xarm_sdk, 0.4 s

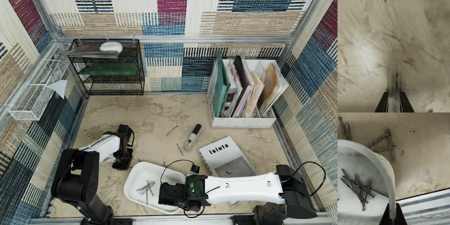R 90 -4 99, 28 4 -96, -34 -93 -13, 5. L 256 256 15, -2 0 -100, 98 -22 -2, 16. Camera -112 62 886, 62 -2 -78, -2 -100 0
right.set_servo_cartesian([90.1, -3.6, 98.9, -172.0, -14.2, -21.9])
right.set_gripper_position(43)
left.set_servo_cartesian([255.5, 256.1, 15.1, -178.8, 0.5, 77.4])
left.set_gripper_position(149)

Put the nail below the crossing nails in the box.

right.set_servo_cartesian([90.2, -3.6, 99.0, -172.0, -14.2, -22.0])
right.set_gripper_position(0)
left.set_servo_cartesian([258.7, 256.1, 4.6, -179.3, 0.5, 78.1])
left.set_gripper_position(0)
